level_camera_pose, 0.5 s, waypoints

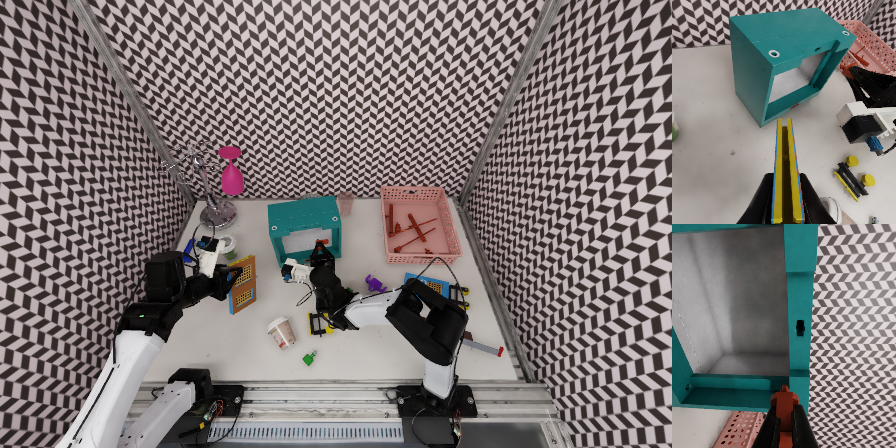R -58 699 489, -15 9 98, 2 -100 9, 10. L -272 651 385, 49 50 71, 87 -22 -44, 14. Camera 878, -1 77 64, 100 1 0
R486675372485509598502400509010 L432663346549550571587478456014

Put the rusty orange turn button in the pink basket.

R521676373503544590519412543003 L432663346549550571587478456000
